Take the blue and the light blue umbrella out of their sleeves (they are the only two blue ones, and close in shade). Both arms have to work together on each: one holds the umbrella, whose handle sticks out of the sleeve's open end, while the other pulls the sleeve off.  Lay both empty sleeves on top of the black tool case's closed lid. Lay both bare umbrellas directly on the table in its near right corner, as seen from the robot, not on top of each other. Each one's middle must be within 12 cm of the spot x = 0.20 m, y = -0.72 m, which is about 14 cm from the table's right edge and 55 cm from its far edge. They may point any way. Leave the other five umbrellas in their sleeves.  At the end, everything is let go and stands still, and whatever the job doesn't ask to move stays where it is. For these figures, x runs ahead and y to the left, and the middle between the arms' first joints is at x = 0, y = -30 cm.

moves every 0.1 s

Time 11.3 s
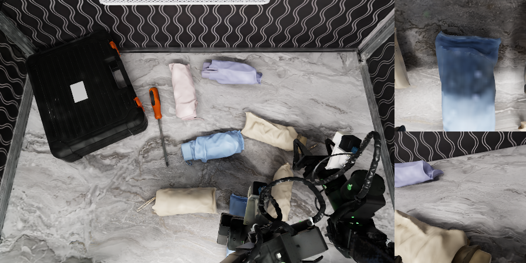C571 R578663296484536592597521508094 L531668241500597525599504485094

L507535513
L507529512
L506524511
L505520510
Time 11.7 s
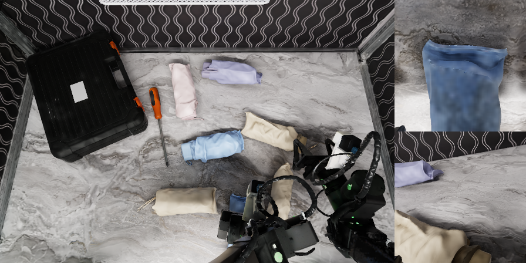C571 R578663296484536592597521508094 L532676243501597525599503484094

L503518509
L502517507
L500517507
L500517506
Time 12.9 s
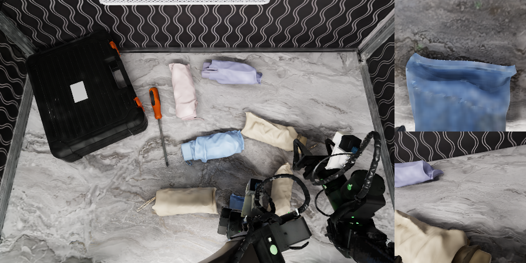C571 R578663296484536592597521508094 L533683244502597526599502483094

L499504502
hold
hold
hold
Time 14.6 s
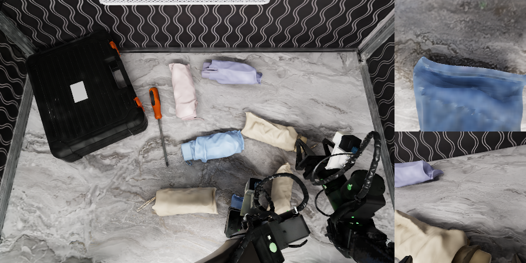C571 R578663296484536592597521508078 L532683245501597525598503482055

L502449501
L502442501
L499453500
R493498495499497499500 L489454503500495499490
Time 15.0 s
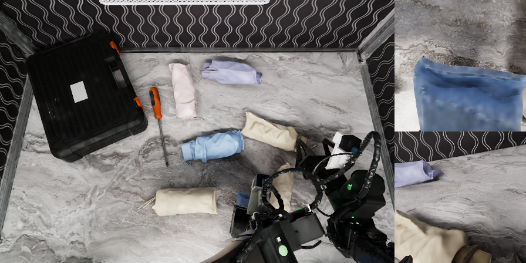C571 R578663296484536592597521508078 L534671245502597525598503482055

R487496490498495499500 L481453506500491500490
R484494487497493498500 L479449509500489499490
R474491480496489497500 L476454513502485497490
R466492475493485495500 L472463514502483497490
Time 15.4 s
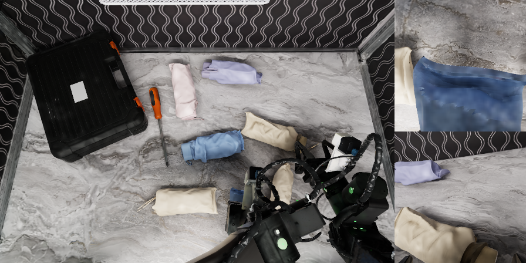C571 R576660294482536591597520511078 L530665248498597524599505490055

R460495469491483495500 L468470514502481497490
R459498467490482494500 L467475515502481497490
R460501466488483494500 L468478516503480497490
R460502466488483493500 L469479516503480497490
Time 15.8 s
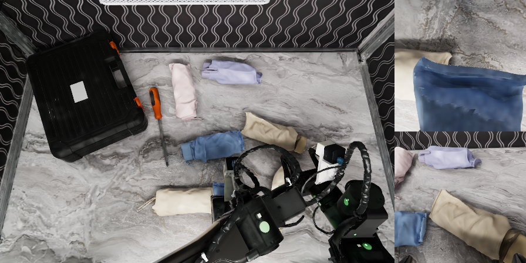C571 R562656284468543585595516528078 L520663253492597522599506510055

R473502476490488495500 L479479511504486497490
R475497478492488494500 L479479511504486497490
R473494477493488494500 L477478511504485497490
R465488473494485493500 L472479514504483497490
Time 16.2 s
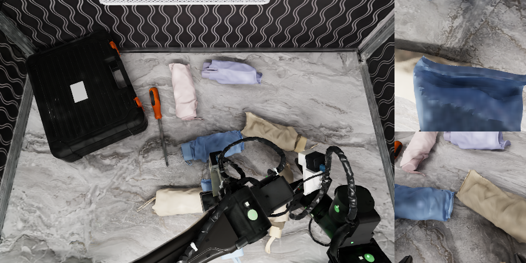C571 R552655276459551576591514539078 L514662256489597521597506524055

R475488480496489494500 L477478512504486497490
R478490480495490493500 L476478512504485497490
R476492477494489492500 L476479512504485498490
R468489472495486492500 L472480512504483498490
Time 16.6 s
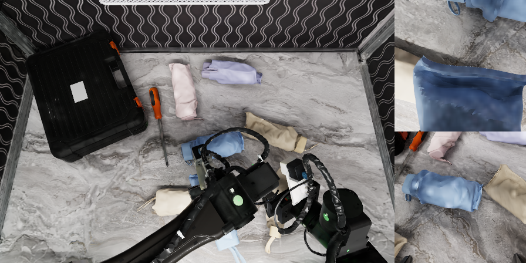C571 R543652269453557567586511550078 L508662260486597520593505537055

R478488480497490494500 L476480510504486498490
R479489480497491493500 L475480511504486498490
R477489478496490492500 L475480511504485498490
R469485472497487492500 L471480512504483498490
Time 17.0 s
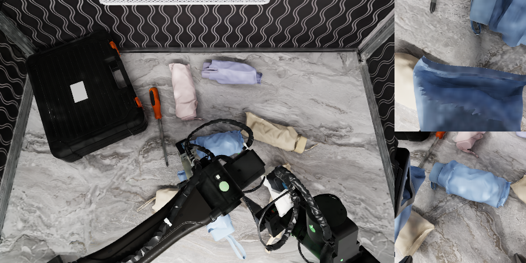C571 R533649262448562559579508561078 L501661264484597518586505550055

R478487480498491494500 L475481509504486499490
R482490481497492493500 L475481509504486499490
R483492482497493493500 L478480508504487499490
R479491481497492493500 L477481507503487499490
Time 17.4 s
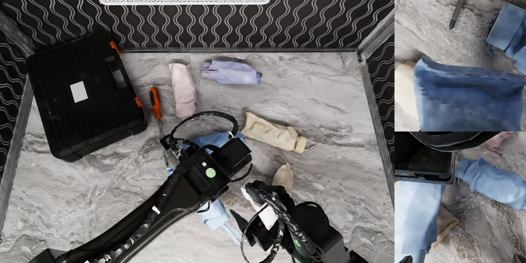C571 R525646255446566552572504570078 L496661267481597517579505561055

R481490483498493494500 L477481507503488499490
R486492487498495495500 L480481505503490499490
R490493490498497496500 L483481503503492499490
R491494491499498497500 L486481501503493499490
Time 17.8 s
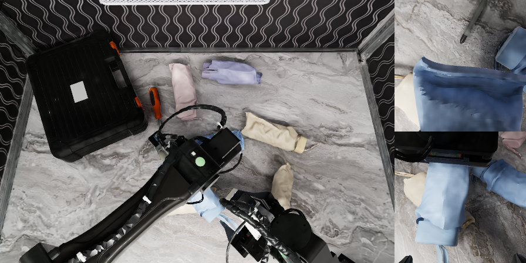C571 R520645250445570547566502575078 L491661270480597515573505568055

R492494493499498497500 L487481501503494499490
R493493494499498498500 L487482500503494499490
R493492495499498498500 L487482500503494499490
R493492494 L487482500503495499490
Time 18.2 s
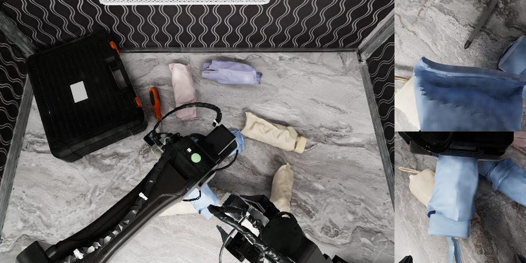C571 R518644248446572544564501577078 L489661271479597514570505571055

R492492494499498499500 L488481501503495499490
R495493496 L490481500503496499490
R497494498 L492482499503497499490
R498494499 L493482498503498499490
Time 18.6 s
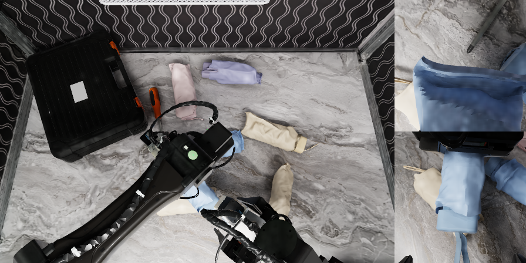C571 R517644247446572543563500578078 L488661271478597514568505573055

R498494499 L494482498503498499490
R498494499 L494482498503498499490
R498494500 L494482498503498499490
R498495500 L495483499503499499490
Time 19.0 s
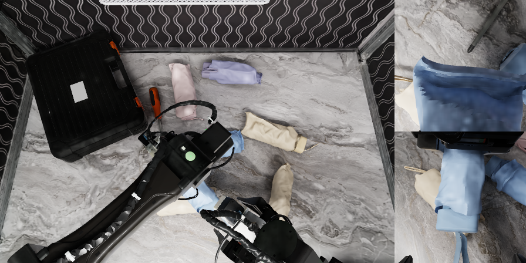C571 R516643247446572543563501578078 L488658271479597515568503574055

R499497500 L496489499
L497496500
L499502501
L500503501
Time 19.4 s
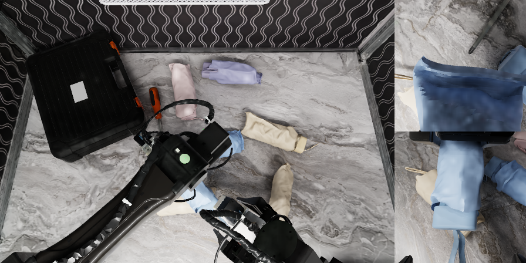C571 R516643247446572543563501578078 L487655271479596516567502574055

L500503501
L500503501
L501503501
L501503501
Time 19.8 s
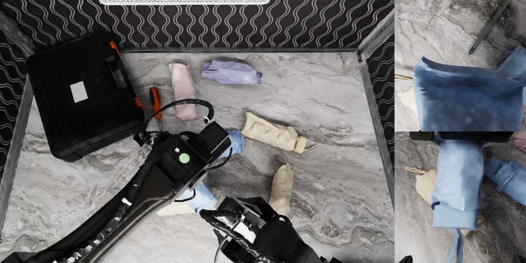C571 R516643247446572543563501578078 L486655271479596516567502574055

L501503500
L501503500
L501502500
L501502501
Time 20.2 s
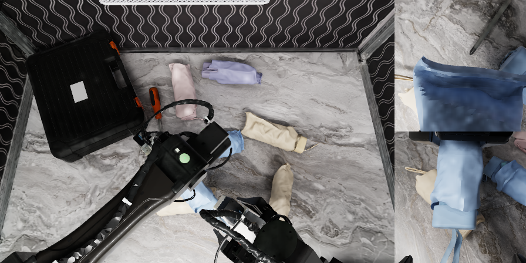C571 R516643247446572543563501578078 L486656271479596516567502574055

L501502501
L501502501
L501501501
hold
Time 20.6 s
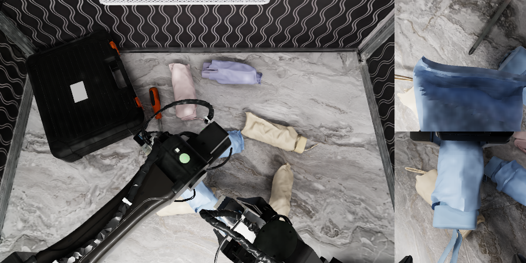C571 R516643247446572543563501578078 L486656271479596516567502574055

hold
hold
hold
hold
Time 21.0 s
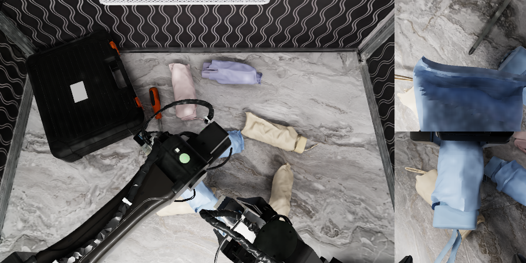C571 R516643247446572543563501578078 L486656271479596516567502574055

hold
hold
hold
hold
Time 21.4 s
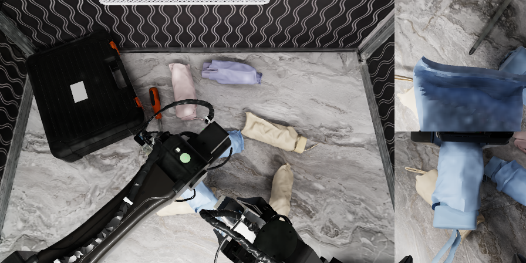C571 R516643247446572543563501578078 L486656271479596516567502574055

hold
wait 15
R491510503500502500500
R484519505
R480524507500504500500
